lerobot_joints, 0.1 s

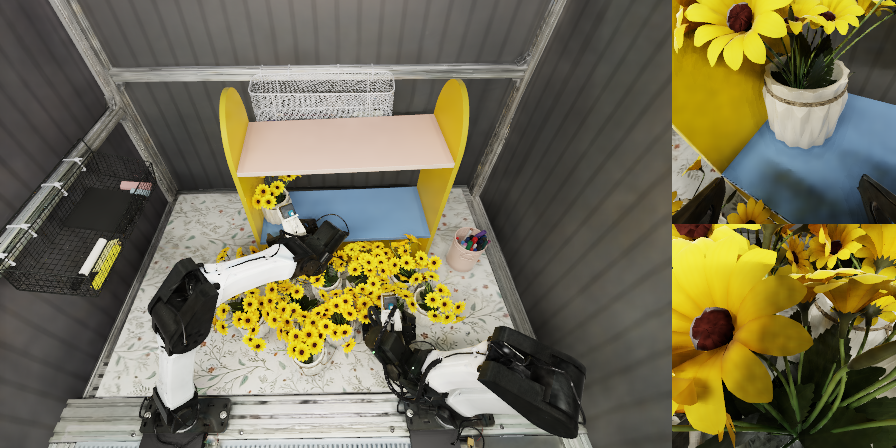R joints 54 72 4 30 47 28, 229 -182 53, 89 3 -45, 5 -100 3, 90. L joints -47 116 86 -30 -68 -56, 418 85 190, 81 49 -32, 51 -86 -2, 91. Camera -123 -58 879, 63 0 -78, -1 -100 -2
{"right_j1.pos": 54.2, "right_j2.pos": 71.8, "right_j3.pos": 3.6, "right_j4.pos": 29.6, "right_j5.pos": 47.1, "right_j6.pos": 28.4, "right_grip.pos": 98, "left_j1.pos": -47.0, "left_j2.pos": 116.1, "left_j3.pos": 86.1, "left_j4.pos": -30.0, "left_j5.pos": -68.0, "left_j6.pos": -55.6, "left_grip.pos": 100}

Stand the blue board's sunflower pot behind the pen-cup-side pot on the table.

{"right_j1.pos": 54.2, "right_j2.pos": 74.5, "right_j3.pos": 2.9, "right_j4.pos": 34.6, "right_j5.pos": 46.4, "right_j6.pos": 28.2, "right_grip.pos": 78, "left_j1.pos": -44.7, "left_j2.pos": 117.2, "left_j3.pos": 89.3, "left_j4.pos": -31.3, "left_j5.pos": -64.5, "left_j6.pos": -54.4, "left_grip.pos": 100}
